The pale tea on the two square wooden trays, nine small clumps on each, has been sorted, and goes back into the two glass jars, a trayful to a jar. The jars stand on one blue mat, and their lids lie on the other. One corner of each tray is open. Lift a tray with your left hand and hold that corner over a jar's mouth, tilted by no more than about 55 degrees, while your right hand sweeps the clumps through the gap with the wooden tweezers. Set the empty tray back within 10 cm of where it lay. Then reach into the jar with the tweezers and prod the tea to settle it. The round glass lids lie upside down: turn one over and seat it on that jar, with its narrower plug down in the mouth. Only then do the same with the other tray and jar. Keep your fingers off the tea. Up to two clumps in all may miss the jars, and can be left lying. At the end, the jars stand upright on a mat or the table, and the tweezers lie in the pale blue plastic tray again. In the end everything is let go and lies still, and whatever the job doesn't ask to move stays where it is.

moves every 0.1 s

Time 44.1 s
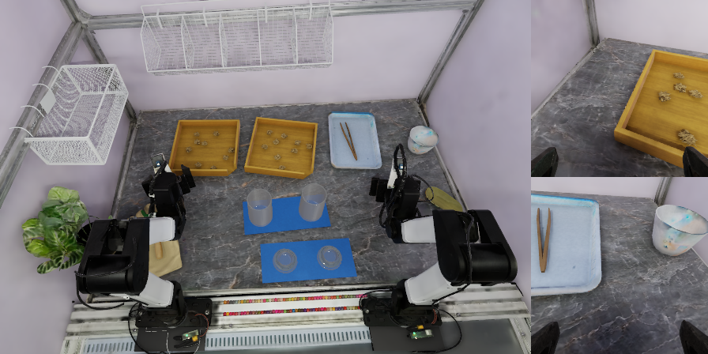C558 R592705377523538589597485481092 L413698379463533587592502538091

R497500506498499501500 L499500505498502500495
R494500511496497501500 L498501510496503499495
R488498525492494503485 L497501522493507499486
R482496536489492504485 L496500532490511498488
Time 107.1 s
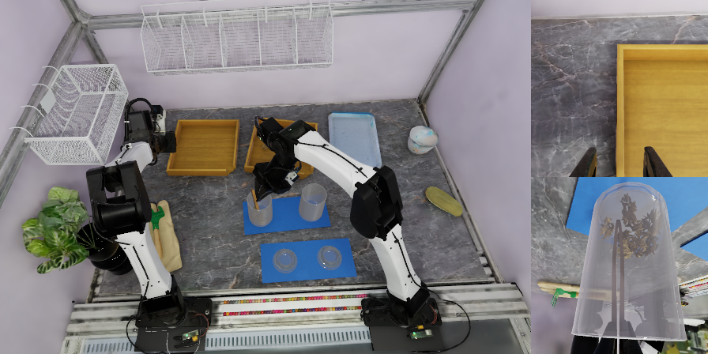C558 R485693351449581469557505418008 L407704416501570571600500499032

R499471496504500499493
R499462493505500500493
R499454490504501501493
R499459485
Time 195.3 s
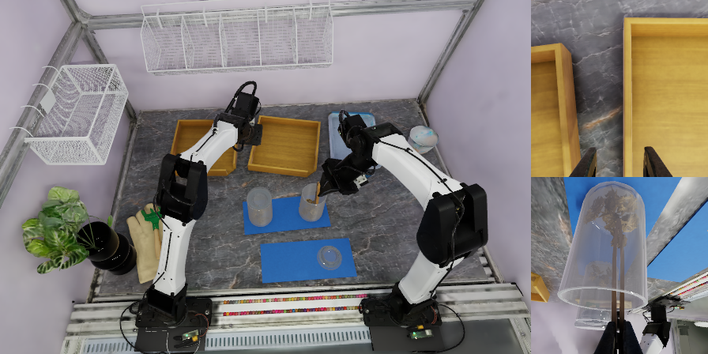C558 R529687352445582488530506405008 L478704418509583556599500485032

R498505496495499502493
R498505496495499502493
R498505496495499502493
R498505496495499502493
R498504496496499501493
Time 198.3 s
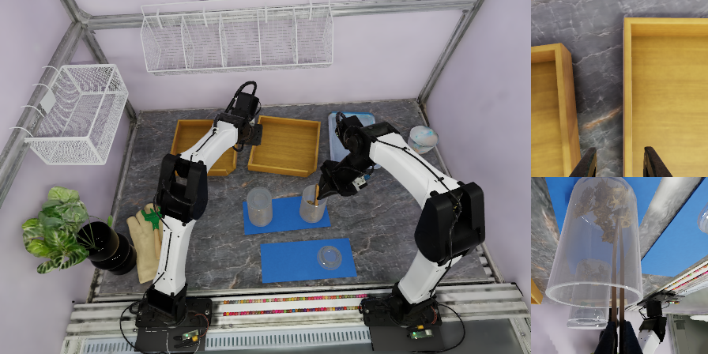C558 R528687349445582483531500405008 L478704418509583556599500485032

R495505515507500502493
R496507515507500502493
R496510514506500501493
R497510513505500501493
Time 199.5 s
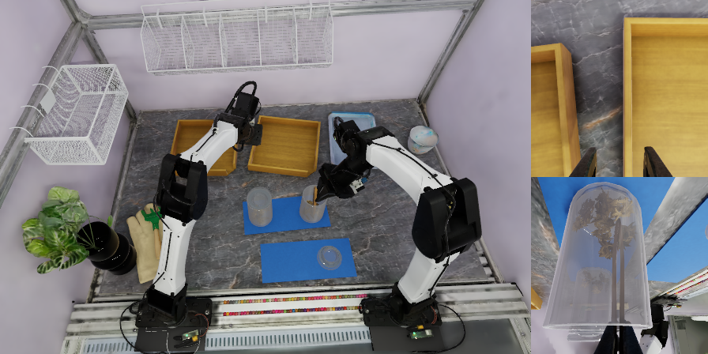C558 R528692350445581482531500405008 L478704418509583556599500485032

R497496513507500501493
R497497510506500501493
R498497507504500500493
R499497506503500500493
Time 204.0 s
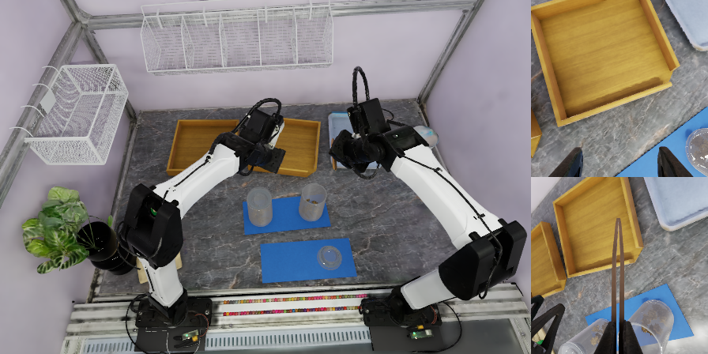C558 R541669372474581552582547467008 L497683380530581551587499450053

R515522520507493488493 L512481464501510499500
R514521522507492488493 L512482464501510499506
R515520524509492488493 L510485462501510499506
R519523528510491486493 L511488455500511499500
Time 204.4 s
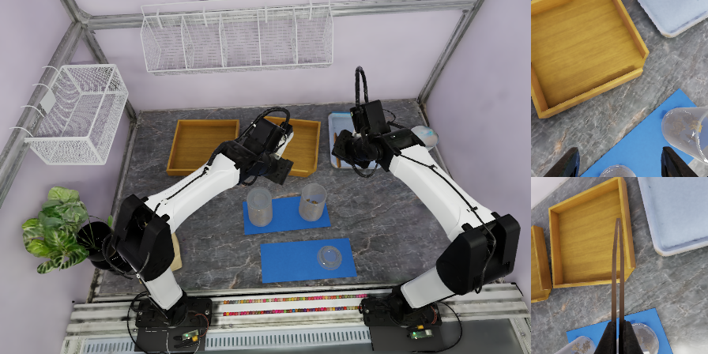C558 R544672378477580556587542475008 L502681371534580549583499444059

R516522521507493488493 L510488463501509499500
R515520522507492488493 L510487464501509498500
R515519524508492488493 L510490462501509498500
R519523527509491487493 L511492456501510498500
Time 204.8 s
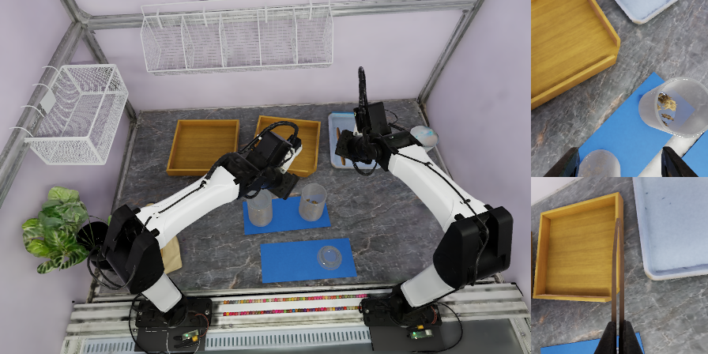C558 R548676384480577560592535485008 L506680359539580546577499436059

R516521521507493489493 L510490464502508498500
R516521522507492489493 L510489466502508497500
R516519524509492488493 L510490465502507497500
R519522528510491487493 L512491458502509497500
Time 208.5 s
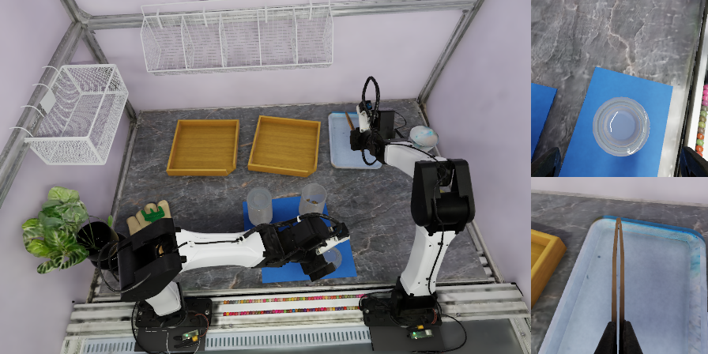C558 R569702419487564576599501516008 L533703315562576522533501405087

R499510502 L508513502
R499521506 L513523503
R498526507 L515525504
R498525507 L515520504
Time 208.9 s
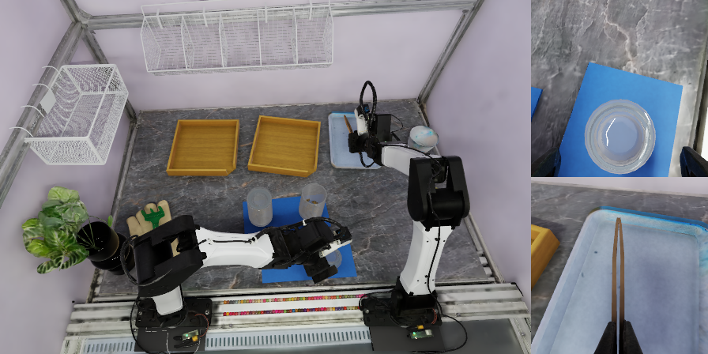C558 R569709420487565575599501517008 L535712315559578521532501405087

R498520506 L512512503
R499513505 L510506503501500496500
R499511505 L508504503501500497500
R499509503 L505505502
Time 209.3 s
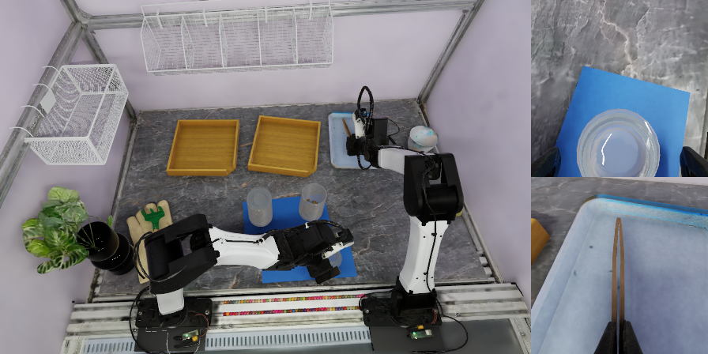C558 R569714422487564575599501517008 L538715315561576521532501405087

R498509501 L504506502
R499508500 L503507502
R499509499 L502508502
R499510498 L501508501
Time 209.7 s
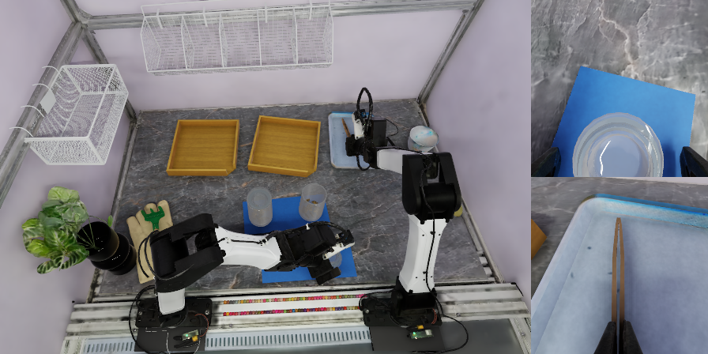C558 R568715423487563576599501517008 L539717316561576521532501405087

R499510497 L501507501
R499511496 L502506502
R499510496 L502504502
R499509495 L501502502
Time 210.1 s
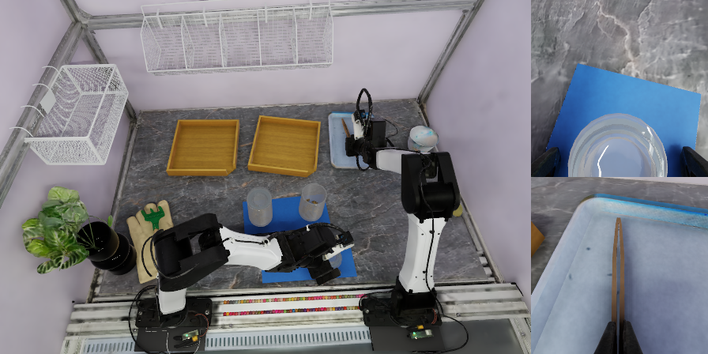C558 R568716424487562577599500517008 L539719316561576521532501405087

R499509494
R499508494
R499508494
R500509494
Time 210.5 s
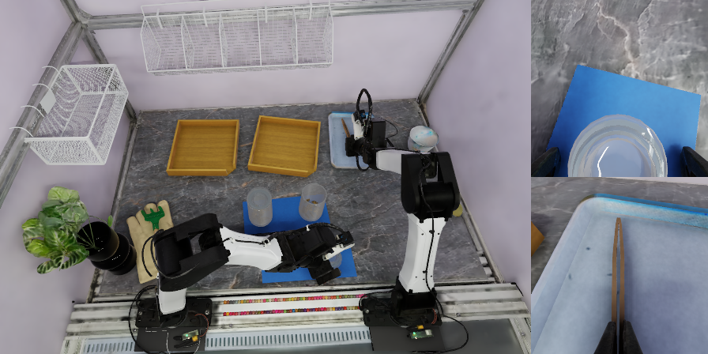C558 R568716424487562577599500517008 L539719316562576521532501405087

R500508494
R500506496
R500503498
hold
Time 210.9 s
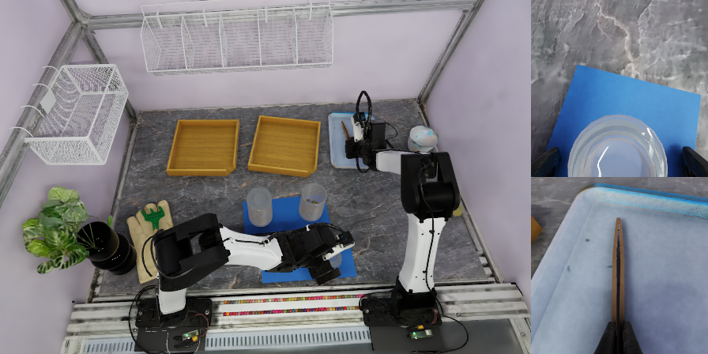C558 R568718422487564576599501517008 L539719316562576521532501405087

hold
R501501500500500500529 L500500500500500500474
R500501500500500500529 L500500500500500500474
R500500500500500500521 L500500500500500500486
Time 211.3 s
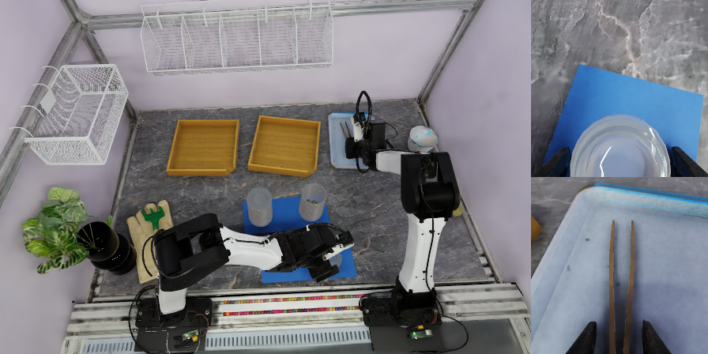C558 R568718422487564576599501517036 L539719316561576522532501405071

L500500500500500500491
L500500499500500500491
L500500499500500500491
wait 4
R501495499 L499495500
R501490498 L498489500
R500477495 L496476500
R500465492 L495462499499499499490
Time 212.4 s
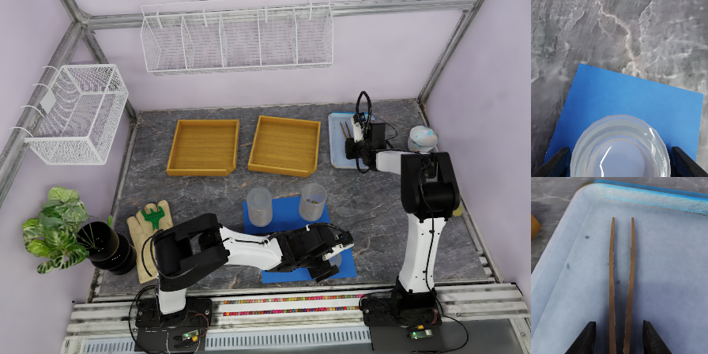C558 R569719422487564575599501517036 L539719316561576521532501405071

R498453486503499502500 L492450502495498497490
R497442482506498504500 L495439507492496493490
R494443475509496508509 L498436512487494489490
R490450471509495510509 L496439519482491487490
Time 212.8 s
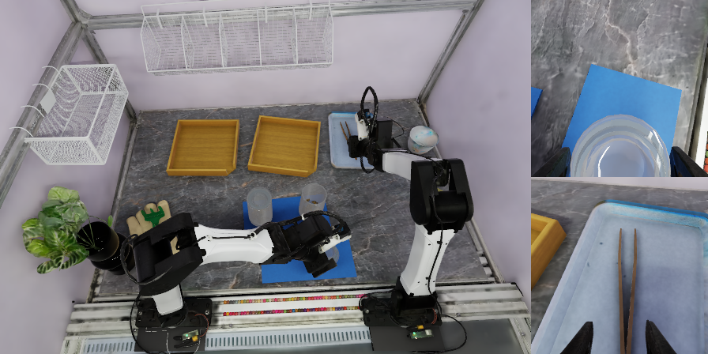C558 R568708415484562577598503518043 L535708317562577516534492406071

R489456469510494512510 L492444518478491486490
R489454471512494513506 L491446515476491486490
R488450473514493513509 L492444512476492485490
R487446474515493513506 L495440511476492483490
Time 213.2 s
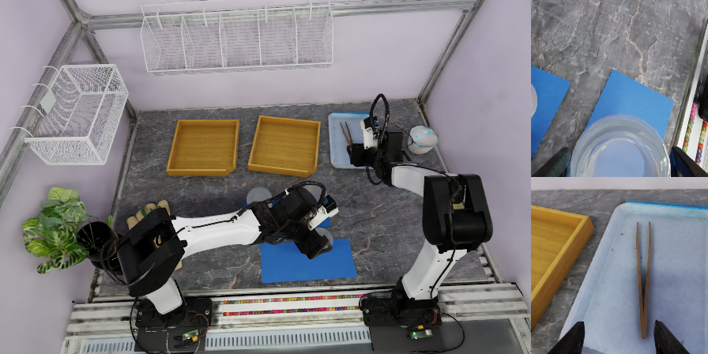C558 R566701403474556578597513523055 L530699324567574507544468416071

R487445474516493513508 L495438512476492483490
R487446473515493513506 L494438512476492483490
R487448472515493513509 L493438512476492483490
R487449471515493513506 L492438511476493482490
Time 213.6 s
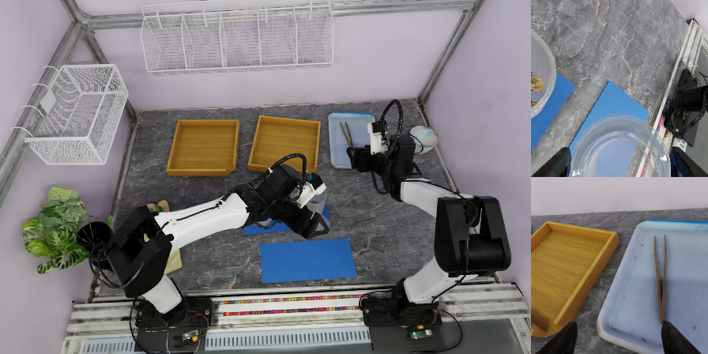C558 R563691394464544582593522529066 L527689330575566499548445432071

R487451470515493513508 L493439512476493482490
R488451469514492513505 L495440515476493482490
R488451469514492513508 L499443521476493482490
R488452469514492513506 L502448527476494483490
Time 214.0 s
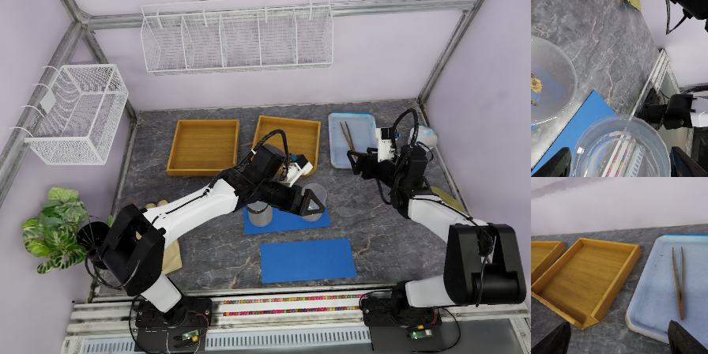C558 R561682384455531584588530536076 L524678337584554494545424453071

R487453467514492513509 L505456532476494483490
R487455466513493513506 L507464535475494484490
R488456466513493513508 L507467536475494484490
R488456466513493513506 L508462538477494483490
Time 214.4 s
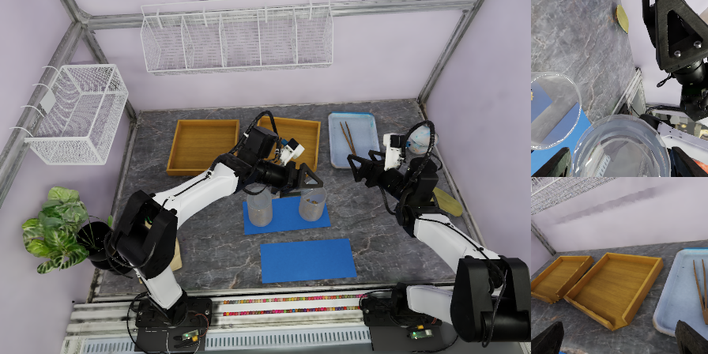C558 R558672374448517584582537544087 L524674350590543491540411480071

R485459471512493512506 L508458540478494482490
R482462475512493511500 L508456540479494482490
R476466484511494511500 L508456541479494482490
R469471489510494510500 L507457540479494483490
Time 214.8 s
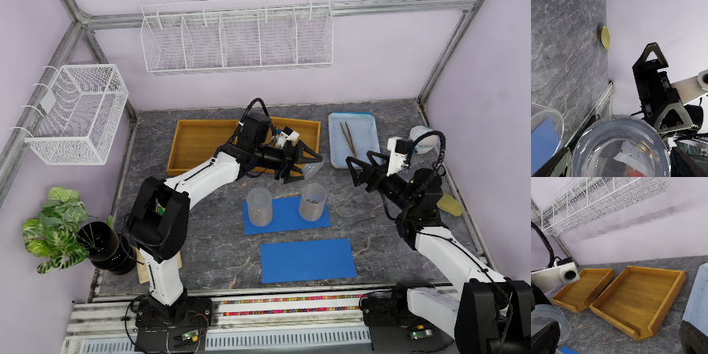C558 R554665368443505582576541550091 L526670362595530492530405503071

R477475494508496507500 L505462528486496486490
R481477499508498507500 L504462525488497487490
R484480502507500506500 L503463523490497488490
R481481501507499506500 L503464525491497488490
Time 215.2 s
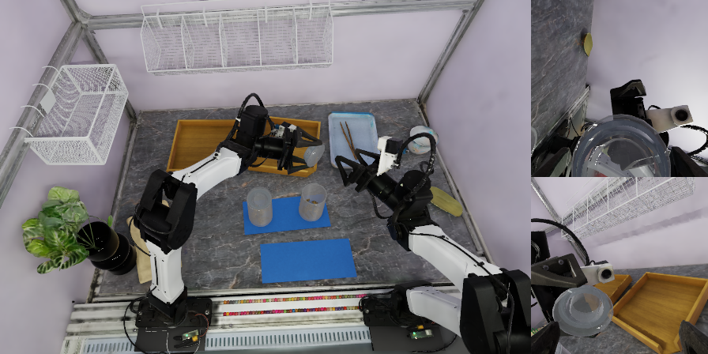C558 R545662367438498578570544557091 L527666371598519495519405524071

R483479500508500506500 L501468521494498490490
R487477501508501506500 L500471515496499492490
R489478501508501505500 L501472510499500493490
R491479501507501505500 L501473508501500494490
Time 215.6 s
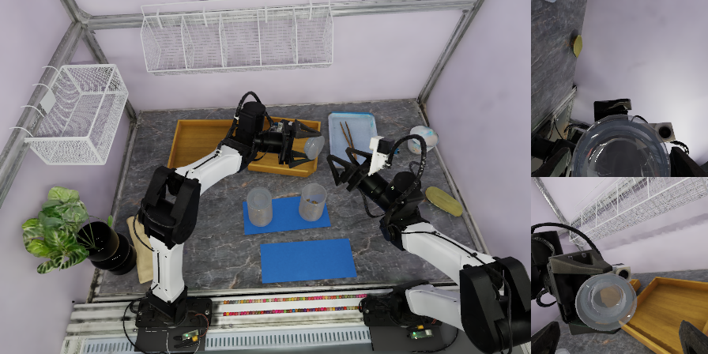C558 R540661367437493577567545559091 L527664376599514496514407533071

R492479501507501504500 L500474508502500494490
R494480500506500504500 L499476507502500495490
R494479500507500503500 L499478506503500495490
R494479500507500504500 L499478505504500496490
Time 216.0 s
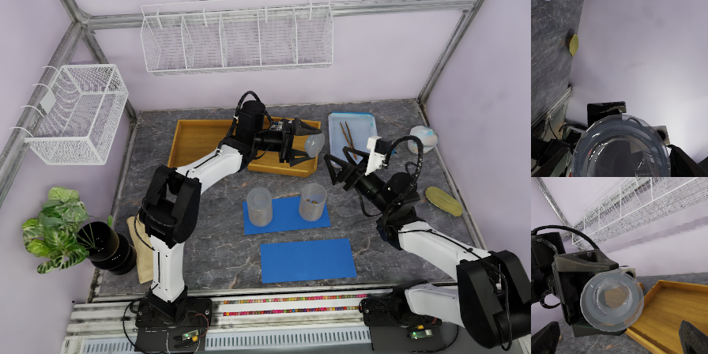C558 R538660368437491577566545559091 L528663376599513497513407535071

R493479500506500503500 L499479504504501496490
R495479500506500503500 L499480504505501496490
R497479500506500503500 L499480504505501496490
R498480500506501502500 L499482503504500497490
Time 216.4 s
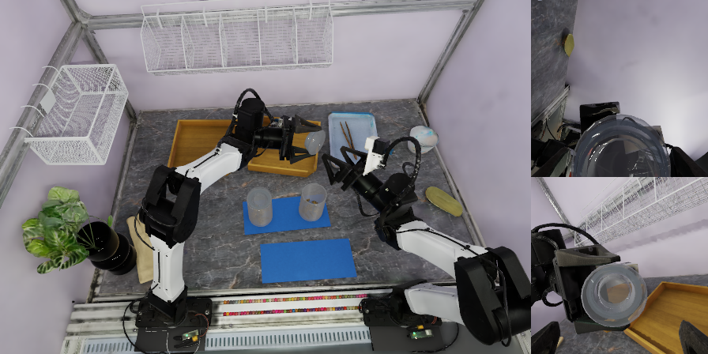C558 R537660368437490577566546560091 L528661377599511497512406533071

R498480500505500502500 L499488502503500498490
R498480500505500502500 L499494500
R499481500505500502500 L500497499
R499483499504500502500 L500498499
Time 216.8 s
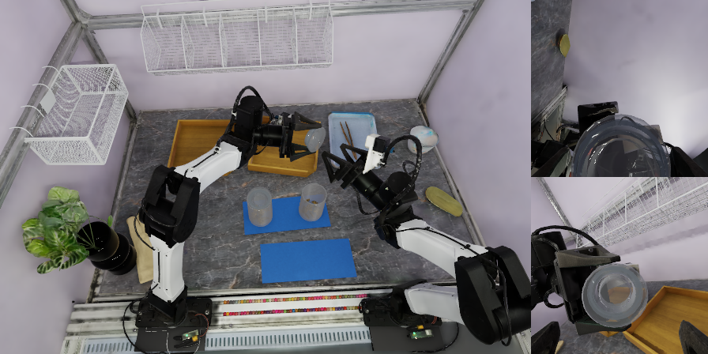C558 R536658368437488577565545561091 L528659378599510497510406531071

R499489498503500501500 L500498500
R500492498
R500494499 L500498499
R501497499
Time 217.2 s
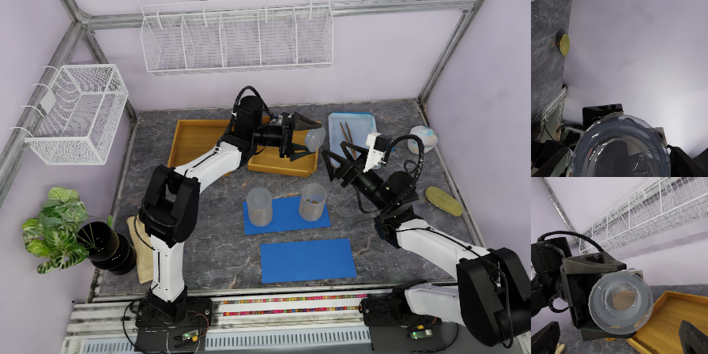C558 R536655368437485576565544562091 L528659378599509497510406531071

hold
hold
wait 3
R495502505
R491503511
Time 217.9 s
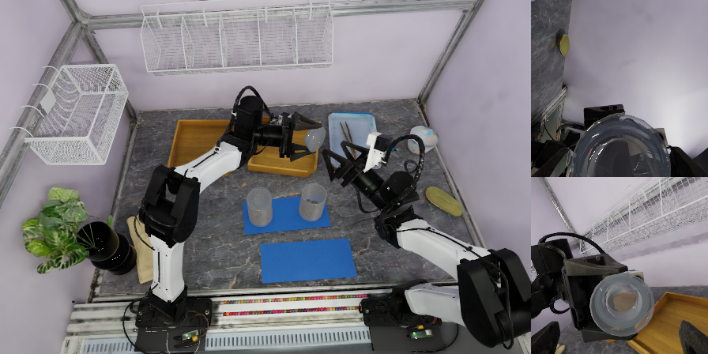C558 R536654368437484576565544562091 L528659378599509497510406531071

R486503516
R485505518
R487505516
R490504513
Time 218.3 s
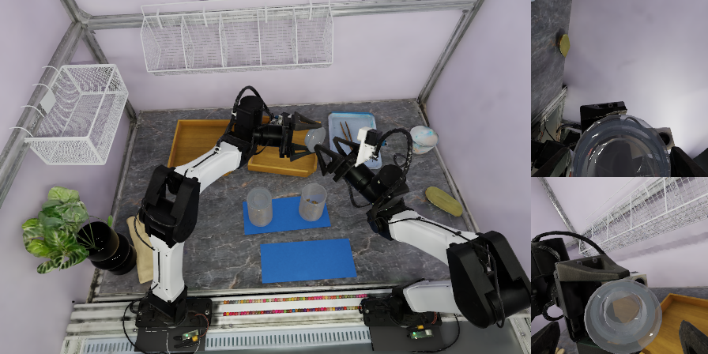C558 R532655372437485576564545562091 L528659378599509497510406531071

R492504511
R492503510
R492504510
R492504509
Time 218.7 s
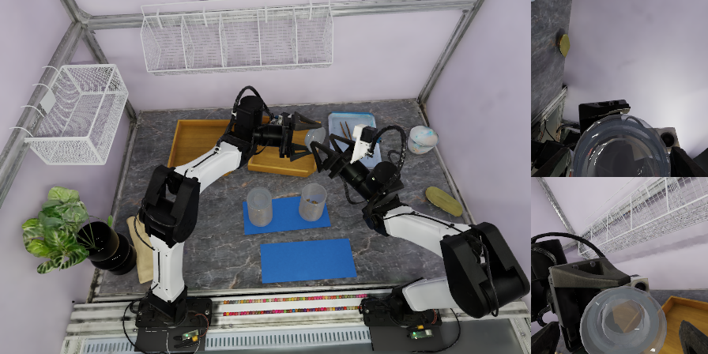C558 R529655374437484576564545562091 L528659378599509497510406531071

R493505508
R494506508
R495506506
R497506505
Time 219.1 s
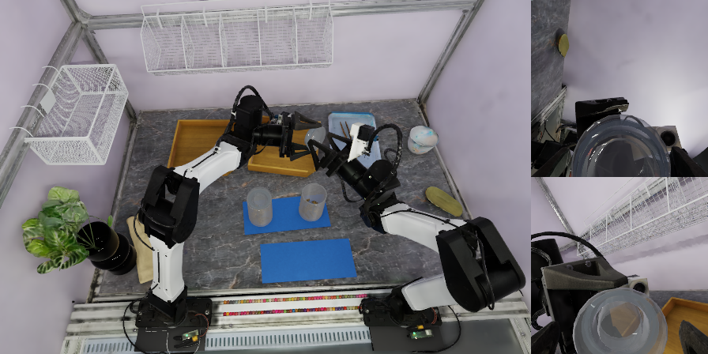C558 R528655376437484576564545562091 L527658377600509497510405531071

R497505503
R497505503
R497505503
R497505503
R498505503
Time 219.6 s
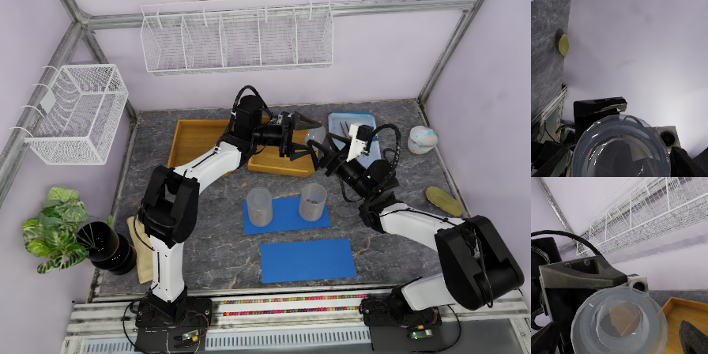C558 R527656376437485576565545562091 L527658378600509497510405531071

R499503502
hold
hold
hold
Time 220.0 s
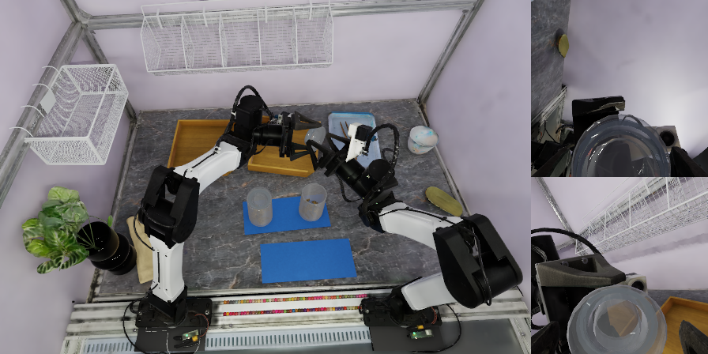C558 R527656377437485576565544562091 L527658378600509497510405531071

hold
hold
R500501500500500500472
R500501500500500500472
R500501500500500500486
